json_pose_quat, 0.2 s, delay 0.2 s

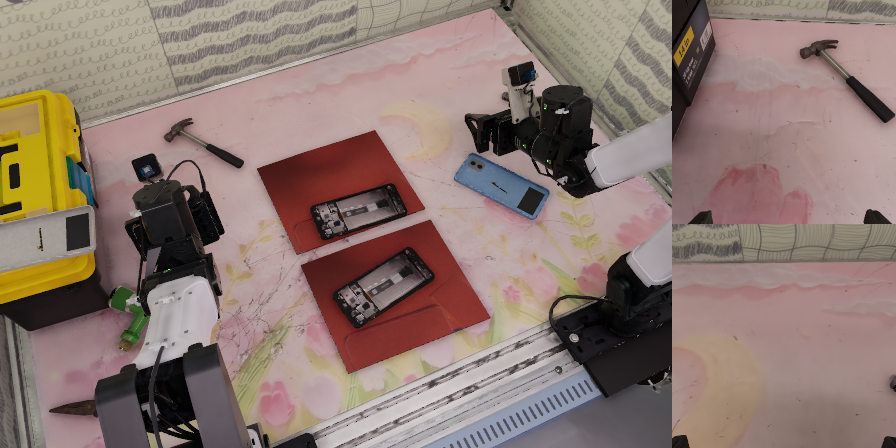R 394 -297 95, 92 1 -39, 1 -100 -2, 91. L 388 284 134, 85 0 -53, 3 -100 4, 74. Camera -122 236 837, 47 -21 -86, -40 -92 0
{"right": {"position": [0.394, -0.297, 0.095], "rotation": [0.009, -0.834, 0.002, -0.551], "gripper": 0.091}, "left": {"position": [0.388, 0.284, 0.134], "rotation": [0.010, 0.876, 0.021, 0.483], "gripper": 0.074}}

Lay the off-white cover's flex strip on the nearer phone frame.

{"left": {"position": [0.370, 0.323, 0.234], "rotation": [-0.014, 0.959, -0.002, 0.282], "gripper": 0.047}}
